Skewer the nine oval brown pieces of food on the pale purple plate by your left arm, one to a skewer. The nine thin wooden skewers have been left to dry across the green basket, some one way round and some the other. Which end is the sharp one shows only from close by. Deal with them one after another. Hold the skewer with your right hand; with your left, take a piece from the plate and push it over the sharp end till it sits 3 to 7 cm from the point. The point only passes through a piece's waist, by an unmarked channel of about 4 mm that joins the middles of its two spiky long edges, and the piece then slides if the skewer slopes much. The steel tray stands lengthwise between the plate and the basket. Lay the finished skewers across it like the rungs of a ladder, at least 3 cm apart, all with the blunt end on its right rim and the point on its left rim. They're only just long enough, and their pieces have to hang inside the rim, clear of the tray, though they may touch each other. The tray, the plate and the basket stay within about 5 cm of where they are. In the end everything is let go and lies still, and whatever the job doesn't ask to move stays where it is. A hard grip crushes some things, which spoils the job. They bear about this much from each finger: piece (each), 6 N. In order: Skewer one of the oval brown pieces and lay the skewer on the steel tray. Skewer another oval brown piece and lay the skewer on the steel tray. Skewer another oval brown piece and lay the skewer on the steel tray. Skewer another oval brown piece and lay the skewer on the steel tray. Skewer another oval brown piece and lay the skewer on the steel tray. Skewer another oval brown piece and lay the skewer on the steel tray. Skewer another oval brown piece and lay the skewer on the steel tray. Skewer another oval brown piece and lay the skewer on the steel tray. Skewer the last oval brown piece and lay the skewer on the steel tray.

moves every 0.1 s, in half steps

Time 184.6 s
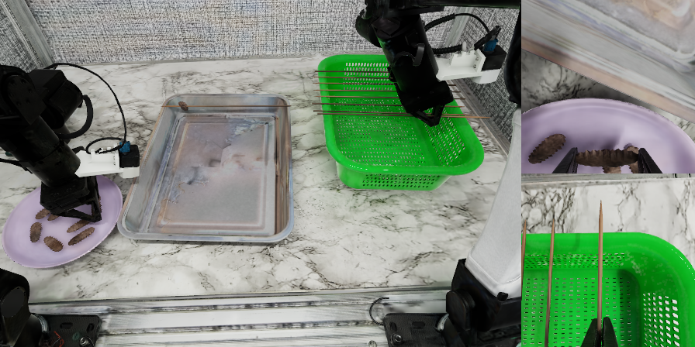C548 R575593364553585496493500400001 L424615334511599502538497408044

R455468506500460500500 L502456507506502502500
R440484505496450499500 L501456509509504505500
R435496508496444499500 L500460511510508508500
R436506510496444499500 L498466516513508511500
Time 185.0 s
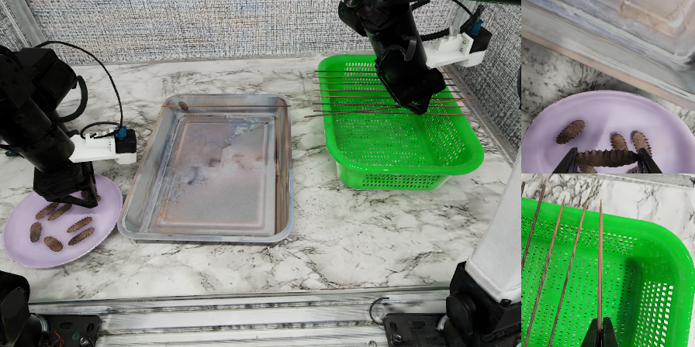C548 R568586365552585509514501401001 L425608336510599508536504407044

R437510513496444499500 L497472520515510512500
R436508516498442499500 L497476525518510513500
R435506518500442500500 L498478529520510514500
R433504519500442500500 L498478533523510513500
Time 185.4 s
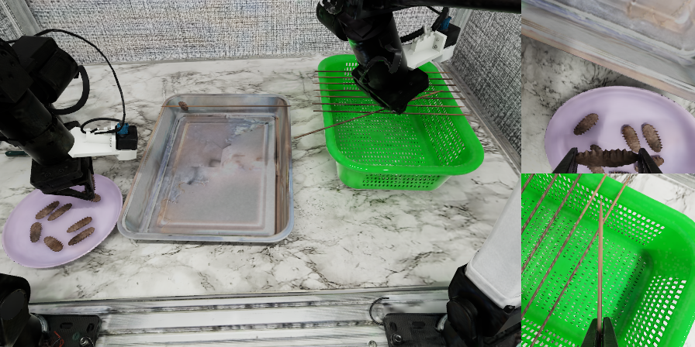C548 R557586365548585523544500410001 L424604339503599515529513405044

R430504521500442500500 L498478540525510514500
R428506520500440500500 L498476544527510512500
R427510517500440500500 L500476545530510511500
R423510516501440503500 L499474547531510509500
